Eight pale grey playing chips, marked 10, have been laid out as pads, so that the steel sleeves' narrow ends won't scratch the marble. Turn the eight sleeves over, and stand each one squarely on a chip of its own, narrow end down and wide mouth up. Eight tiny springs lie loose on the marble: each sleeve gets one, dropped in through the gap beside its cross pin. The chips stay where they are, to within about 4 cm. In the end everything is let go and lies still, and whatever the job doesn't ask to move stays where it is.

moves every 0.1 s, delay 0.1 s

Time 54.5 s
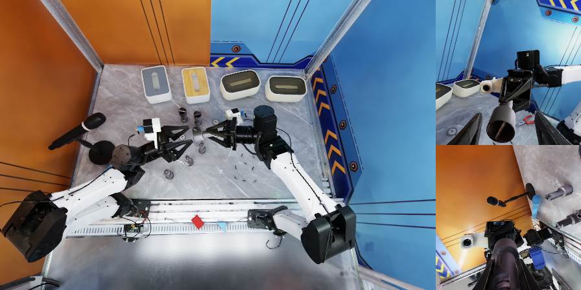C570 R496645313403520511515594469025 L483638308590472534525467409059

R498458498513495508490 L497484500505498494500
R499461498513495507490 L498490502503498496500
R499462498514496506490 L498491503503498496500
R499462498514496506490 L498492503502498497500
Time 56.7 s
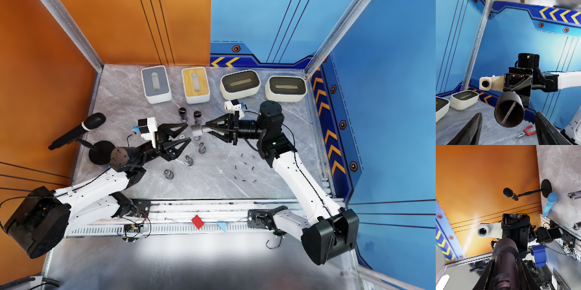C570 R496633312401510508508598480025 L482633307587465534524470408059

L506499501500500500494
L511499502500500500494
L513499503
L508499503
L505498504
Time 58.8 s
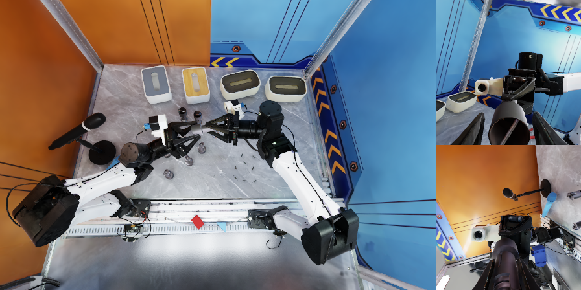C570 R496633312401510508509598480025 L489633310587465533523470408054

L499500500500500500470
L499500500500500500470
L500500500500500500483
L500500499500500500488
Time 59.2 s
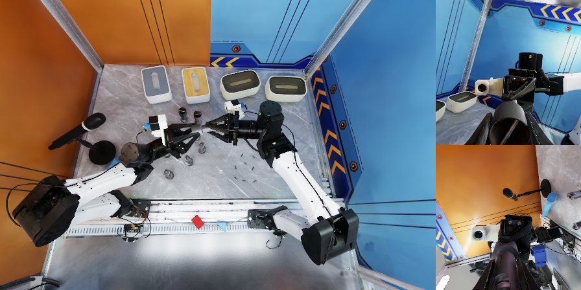C570 R496633312401510508509598480025 L489633310587465534523470408037

L500500499500500500488
L499500500500500500488
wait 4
R500500500500500500538
R500501500500500500538
R501501500500500500525 L499499498
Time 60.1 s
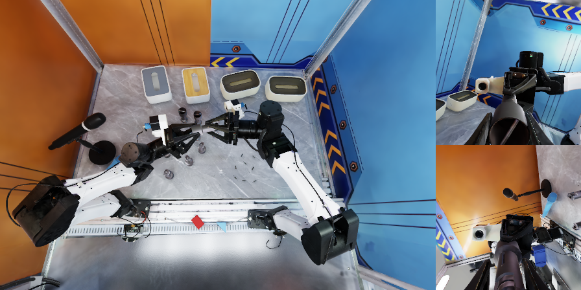C570 R496633312401510508508598481049 L490634310588467534524469408037

R501505500 L497493496502500497490
R501506499 L496490496503500496490
R502506499 L495491496503500496490
R506506500 L491491496503500497490
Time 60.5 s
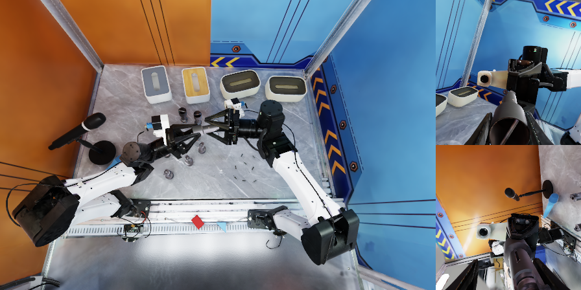C570 R495632313401509508508598482061 L490635310588468535524468409037

R511506501 L487491495503500497490
R527505499 L475496495499498502490
R540504496 L464502497495495506490
R546522489498504491500 L464515504488491516490
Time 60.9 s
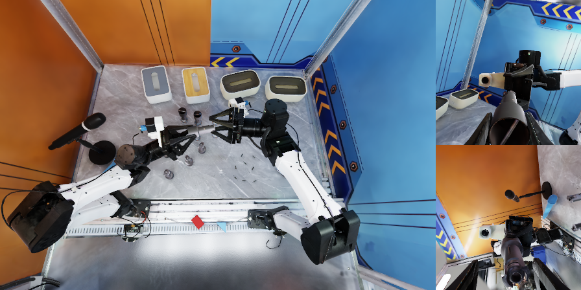C570 R501632315401509509507598481061 L484633308587467535526470408037

R544539481498508484500 L472530511481488525490
R533558475497508474500 L484550520474487534490
R526572475496509468500 L490562528470486539490
R521581477495507463500 L491565531470485541490
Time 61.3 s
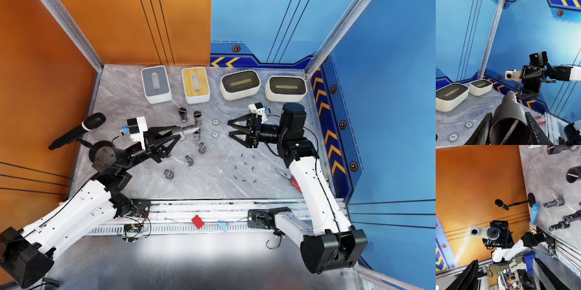C570 R514640313404522519519597482061 L474634308587484548541467415037

R520584479495505459500 L489564530471484542490
R519582478495500458500 L488559527474486542490
R519578479496497457500 L488555524476488542490
R521576480495494457500 L488551521477491541490
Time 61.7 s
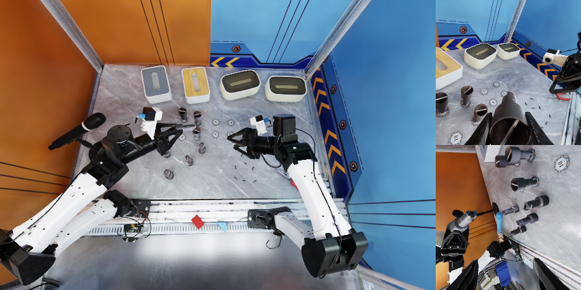C570 R519659308419554523550584480061 L472649318575530558566465433037

R521575481493491457500 L488548517478494541490
R522572481492488458500 L488545515478496540490
R523568480492486459500 L487543513477498540490
R524562481492484460500 L487542510477500540490
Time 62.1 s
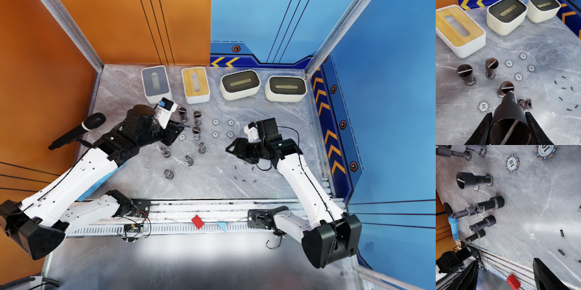C570 R521679305443581515579559485061 L470662326552567552581480445037

R524557482492482461500 L486542507475501540490
R523553484491480463500 L484549506479502533490
R522547487492479465500 L482555506482502526490
R519538490492480470500 L481554501487502517490
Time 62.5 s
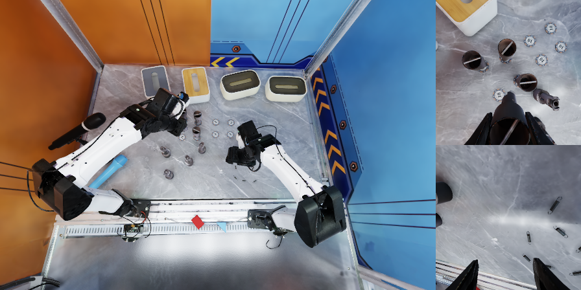C570 R525696301472596501596528499061 L470674333528589537585495447037

R518532490492481474500 L485547499491502511490
R516522491493486480500 L488534498494500507490
R515515490494489484500 L491527497495500505490
R513507490495493488500 L493519496495500504490
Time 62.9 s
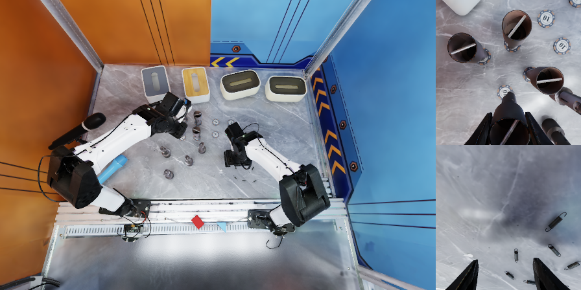C570 R526706301492599494598509515061 L468685334521593531584499446037

R512503489495496491500 L492515495495500504490
R511502489495497493500 L491514494494500505490
R510502488495498493500 L491513493494500505490
R510502488495498493500 L490514492494499505490
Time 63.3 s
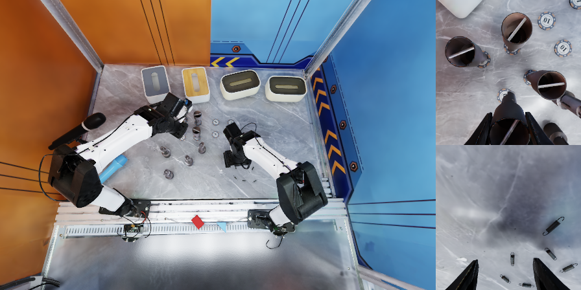C570 R527707302495600495598506518061 L468686335521592532584500445037

R509502488495499494500 L490514492494499505490
R508502489495499495500 L491513492494499505490
R506501492496499496500 L492510493495499504490
R504500494497499498500 L494506494496500503490
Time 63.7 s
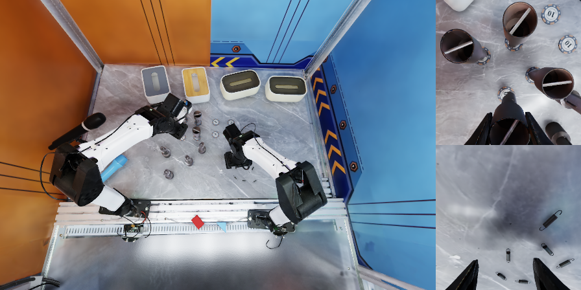C570 R529707300499600492598502519061 L467688334519594529584500445037

R501500497 L496502496
L498500498
hold
hold
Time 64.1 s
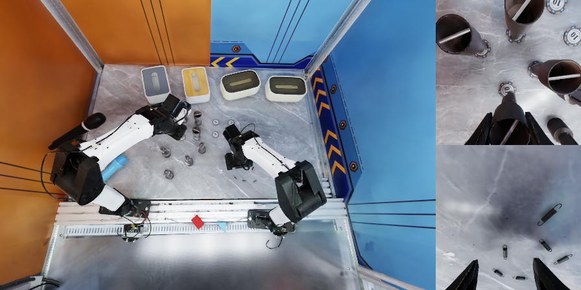C570 R530707298501599490598501520061 L466690333517595527584500446037

hold
L501499501
L501499501
L501499501
L502499501
L501499501
L501499501
R499503501501501500460 L502502503502499499490
R499506501501500500460 L502505505
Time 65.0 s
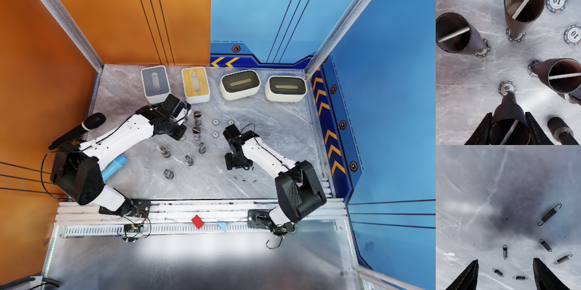C570 R530707298501599490598501520053 L466690333517595526584500445037

R499508501500501500473 L502507506503499498490
R500510500500501500494 L502510505
R501511499 L501512503
R501511499 L501511504
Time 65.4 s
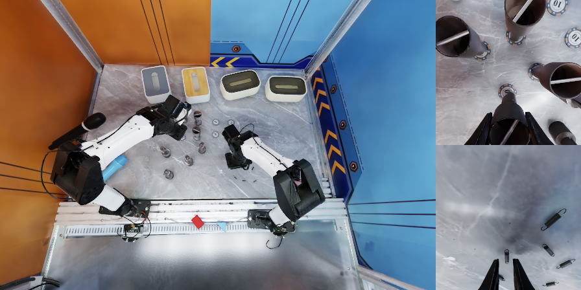C570 R529709299501599490598501520017 L466691334518594528584500445037

R502510497 L501509504
R503509496 L501506503
R503507496 L500504502
R503506496 L500502502
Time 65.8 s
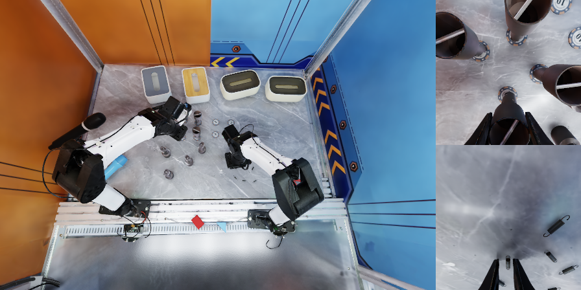C570 R529710300501600491598501520017 L466693334518594528584500446037

R503506495 L500502501
R504506495 L500502501
R503504496 L500502501
R502502498 L500502501
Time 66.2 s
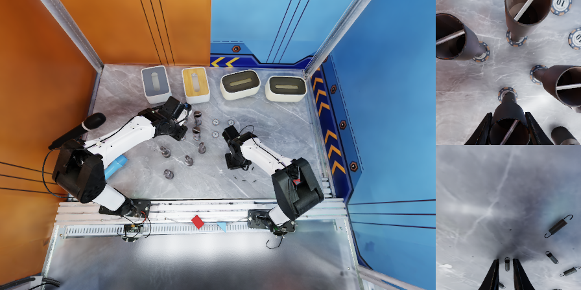C570 R529711299501600490598501520017 L466693334518594529584500446037

hold
hold
hold
hold
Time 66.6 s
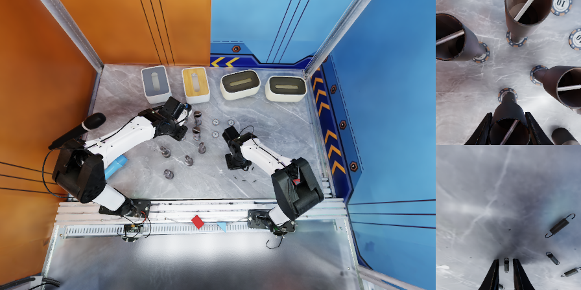C570 R529711299501599490598501520017 L467694335519594529584500446037

hold
hold
R500500500500500500483 L499501500500500500524
R500500500500500500483 L500501500500500500524
L499501499500500501517
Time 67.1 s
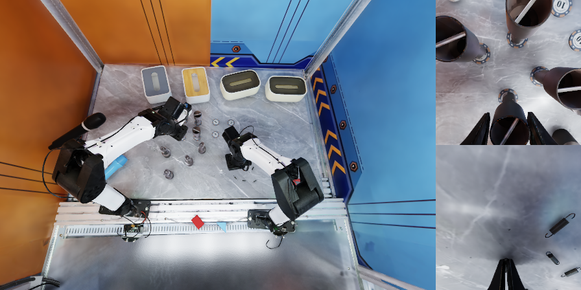C570 R529711299501599490598501520004 L467693335519593530584500446051

L498502496
L497502496
L498502495
R499494500502499501497 L498499495
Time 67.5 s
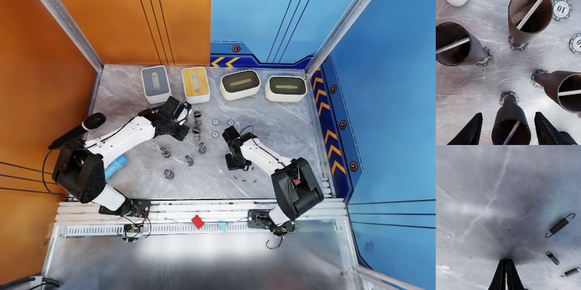C570 R529711299501599490598501520004 L467693336519593531584501446059

R499488500504498502497 L499495496
R490473508511495506497 L499485496
R480458518518492509497 L499473496
R463449534526488513497 L497462495502500498500
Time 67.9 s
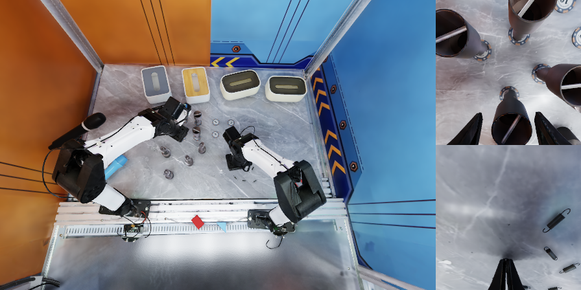C570 R529708299499600494598502521004 L466693334517594528584501446059

R451447547530486514497 L493454491503500497500
R443448560534485515497 L488453486509498493500
R439448566536485516497 L485456485514495490500
R438447568538485517497 L481463483517493488500
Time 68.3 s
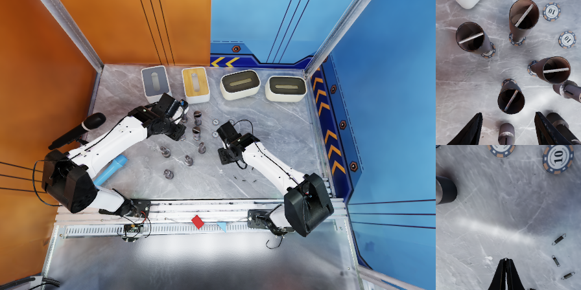C570 R516697309485598516594509534004 L464682331520592533585501447059

R436446570539486517497 L480469484519492488500
R434446572540486517497 L482470488520492487500
R433446573541487517497 L482469490522492486500
R431448574542488518497 L482468489519493488500
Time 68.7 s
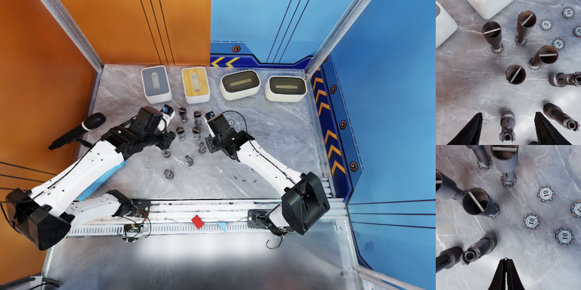C570 R498686325467585541586510549004 L456674323526583550588501452059

R429448575543488519497 L480468487515495491500
R430458573540490518497 L480470487509497494500
R432465569538491517497 L478476485505498497500
R444474555530494514497 L480485484
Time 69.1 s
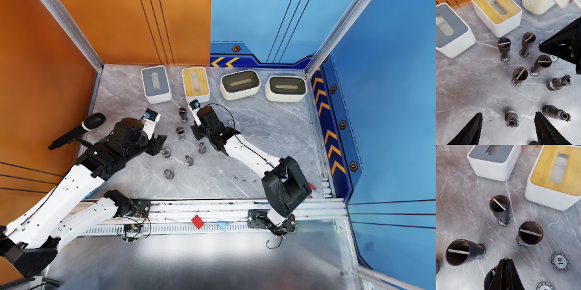C570 R480684344451565558579505561004 L450664318530571563591500457059

R455479542522496511497 L485489483
R469475529517498509497 L491491487
R477472523514499508497 L495491491
R484472516512500506497 L499490495501503499500
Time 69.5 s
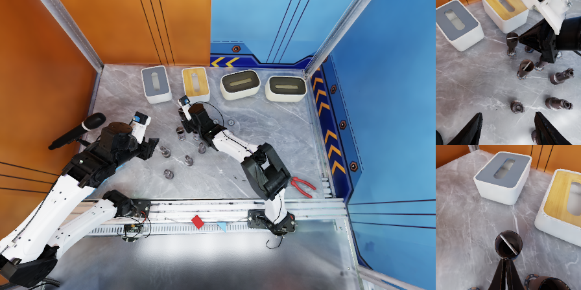C570 R469687353445554564577502564004 L444663314527572564592500460059

R487474513510500505497 L502489498502503499500
R489476510509500505497 L504488500502503498500
R490477510509500504497 L504487501503503498500
R491478509508500504497 L505487501503503498500
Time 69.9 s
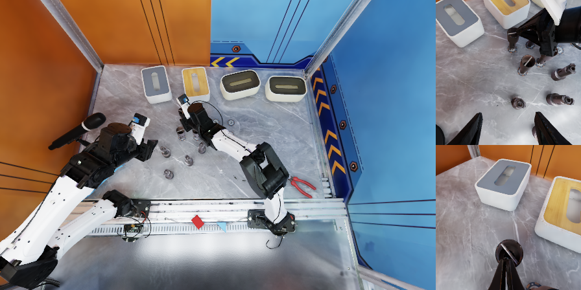C570 R468686355444551565577502564004 L443663313527574562592500460059

R491478509508500504497 L504487501503503498500
R492481507507500504497 L504489501503502498500
R494486505505500503497 L503493500
R497494503 L501497500
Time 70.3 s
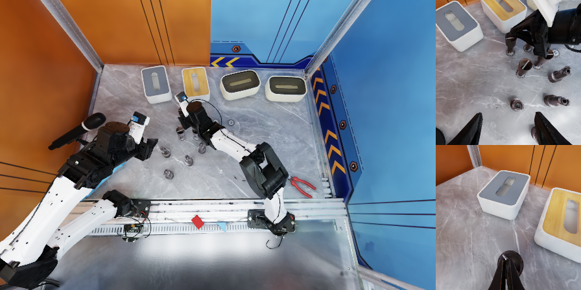C570 R466682357443546568576501564004 L444661313529572563591500458059

L501498500
hold
R501502500
hold
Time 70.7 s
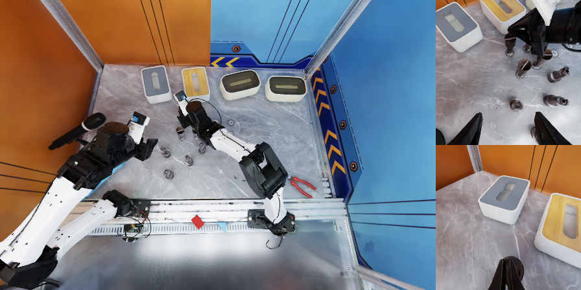C570 R465681357442544569576500564004 L444660313529571563591500458059

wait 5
R501505499
R501509499
R501512499
R501514499
R501515498
R502515497
R503516497
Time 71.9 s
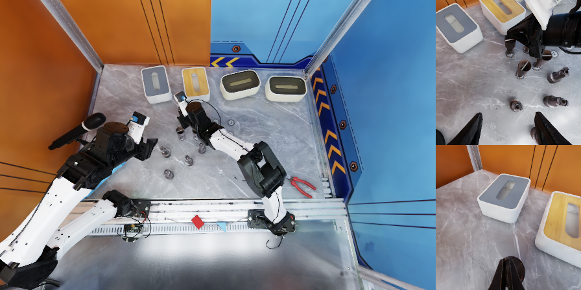C570 R465683358442544569576500564004 L444660313530571564591500458059

R503515496
R502512496
R503510497
R502508497
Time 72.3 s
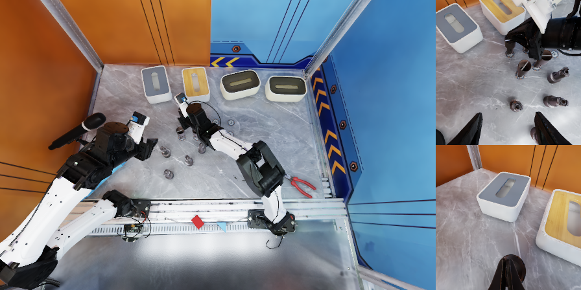C570 R465684358442544569576500564004 L444660313530571564591500458059

R503509497
R502509496
R502509497
R501505498
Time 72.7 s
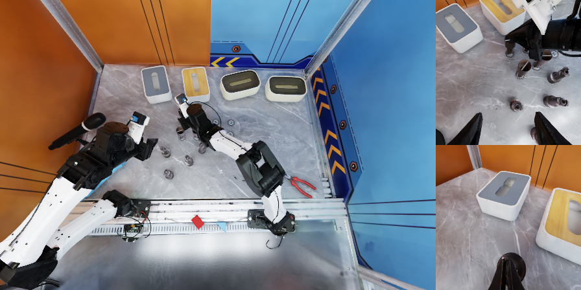C570 R465685357442544569576500564004 L444660313530571564591500458059

hold
hold
hold
R500499499500500500514
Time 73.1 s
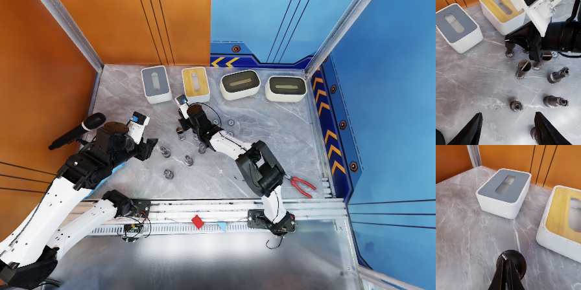C570 R465686357442544568576500564004 L444660313530571564591500458059

R500499499500500500513
R500499500500500500510
hold
R502494500499500498500
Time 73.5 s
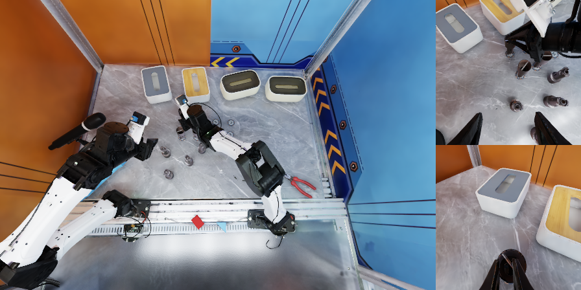C570 R465687357442545568576500564016 L444660313530571564591500458059

R503489500498501496500
R519488493495502491500
R534484486493503487500
R553486475489504482500
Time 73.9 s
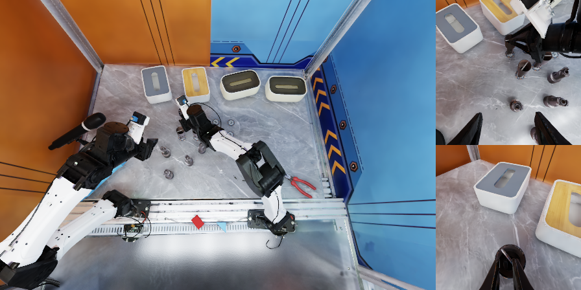C570 R467688356445550567577499564016 L444660313530571564591500458059

R566493467486505479500
R576504464483505476500
R580514460480505475500
R580520456477504474500
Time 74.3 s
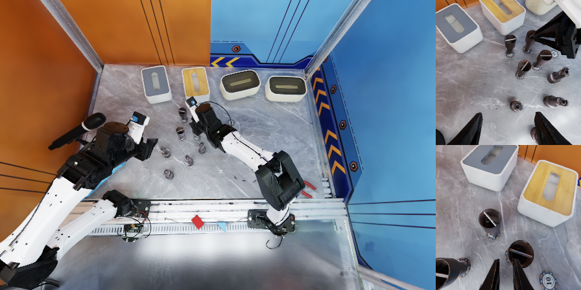C570 R484684348457565563578492561016 L444660313530571564591500458059

R579521453476503475500
R579519451475502477500
R580518449474501478500
R580517447472500480500
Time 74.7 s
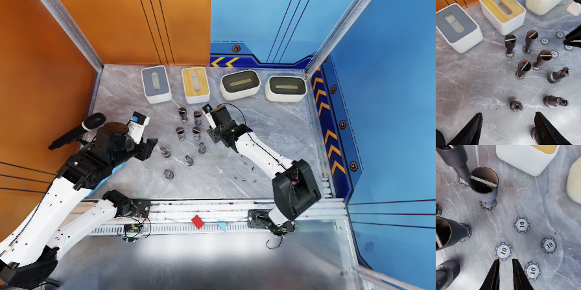C570 R507690337477584549579487560016 L444660313530571564591500458059

R578516446471499481500
R575516444470498484500
R573517441469497486500
R566519443470497489500
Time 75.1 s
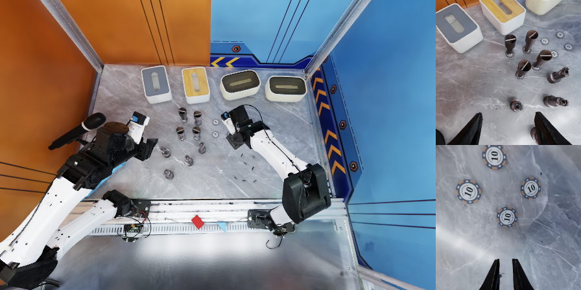C570 R531696327495596528578486561016 L444660313530571564591500458059

R560520445470496491500
R541521455475496494500
R527523464477496496500
R513522471481496498500
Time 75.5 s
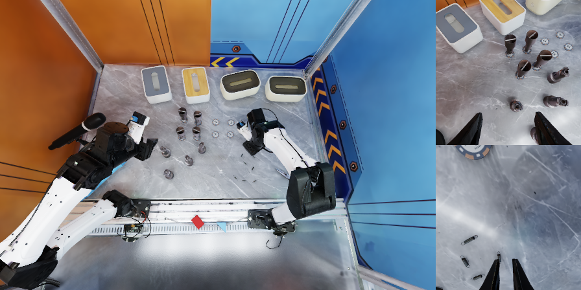C570 R549702318505600508578492562016 L444660313530571564591500458059

R506516477485497499500
R503507481489498500500
R502502483491499500500
R502500483492499500500
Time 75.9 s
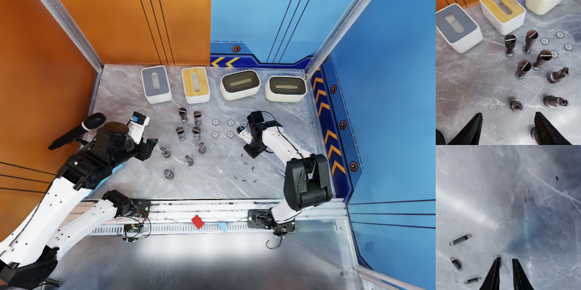C570 R550707316507600499576495565016 L444660313530571564591500458059

R502499484492499501500
R502499484492500501500
R502499484492500501500
R502499485493500500500
